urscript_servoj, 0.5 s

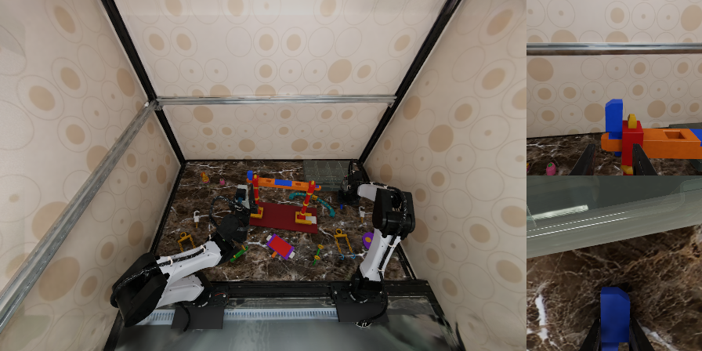R joints -8 116 72 -27 1 4, 427 -375 14, 32 -7 -94, -22 -98 -1, 19. L joints -47 66 27 53 -39 9, 309 121 308, 98 -14 16, -14 -99 -1, 28. Camera -126 71 897, 65 -2 -76, -2 -100 0
servoj([-0.1317, 2.0202, 1.2535, -0.4674, 0.0229, 0.0618]) # right
rq_move(201) # right
servoj([-0.8194, 1.1542, 0.4704, 0.9208, -0.6835, 0.1569]) # left
rq_move(176) # left

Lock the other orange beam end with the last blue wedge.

servoj([-0.1681, 1.8306, 1.1208, -0.5015, 0.0201, 0.0608]) # right
rq_move(236) # right
rq_move(175) # left
